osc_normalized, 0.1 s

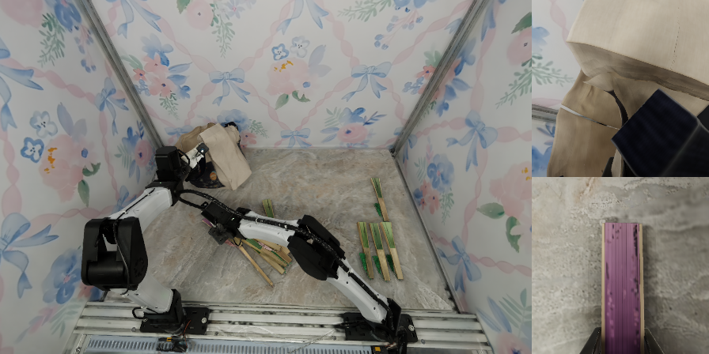R 298 212 27, 33 41 -85, 79 -62 1, 27. L 500 328 214, 92 6 -39, -27 -62 -74, 6. Camera -94 2 850, 62 4 -78, 3 -100 -3

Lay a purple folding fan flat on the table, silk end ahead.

[0.033, 0.001, 0.168, 0.047, -0.031, -0.029, 0.79, 0.000, 0.000, 0.000, 0.000, 0.000, 0.000, 1.00]
